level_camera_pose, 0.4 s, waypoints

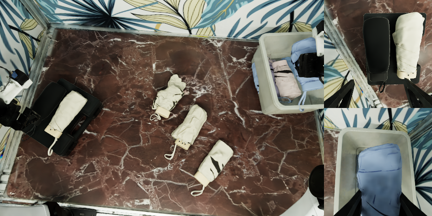R 456 567 341, 11 84 53, 99 -14 3, 57. L -426 616 204, 16 96 25, 86 -1 -50, 93. Camera 764, 0 95 32, 100 0 0
R614642335511584553599486503057 L393654301516596525586499450093

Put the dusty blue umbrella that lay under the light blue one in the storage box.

R618636339510580559599485503050 L393654301516596525586499450094
